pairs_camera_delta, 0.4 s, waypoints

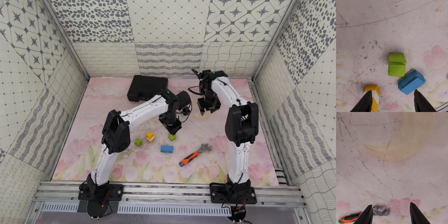R 207 1 951, 4 59 80, 98 -17 8, 52. L 12 88 913, 2 57 82, 58 66 -47, 57. Camera 898, -2 -57 -82

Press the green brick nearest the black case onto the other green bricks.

R: position x=+7 y=-3 z=+6 rotation rx=-0.5 ry=-0.1 rz=-0.1 grip=+1 | L: position x=+9 y=+14 z=+16 rotation rx=-0.7 ry=+0.8 rz=+2.2 grip=+1
